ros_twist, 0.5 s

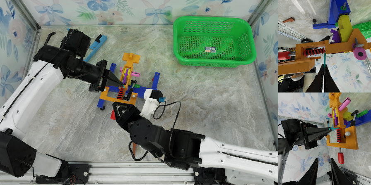R 188 68 276, 68 63 -36, -13 -38 -91, 31. L 281 74 250, -8 -80 -59, 95 -23 19, 3. Camera -2 0 844, 39 1 -92, 0 -100 -1

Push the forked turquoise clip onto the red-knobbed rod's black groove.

right_twist: {linear: {x: 0.000, y: 0.000, z: 0.000}, angular: {x: 0.00, y: 0.00, z: 0.00}}
right_gripper: {position: 0.031}
left_twist: {linear: {x: -0.002, y: -0.001, z: 0.006}, angular: {x: 0.04, y: 0.13, z: -0.01}}
left_gripper: {position: 0.000}
